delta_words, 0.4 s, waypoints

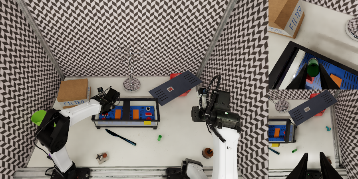R 305 619 356, 0 81 58, 100 0 0, 31. L -195 783 506, -26 78 57, 91 1 41, 27. Camera 889, 0 78 63, 100 1 0

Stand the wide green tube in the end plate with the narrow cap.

R left 1 ccw 1 open 1 L left 3 down 15 tipnear 1 close 7
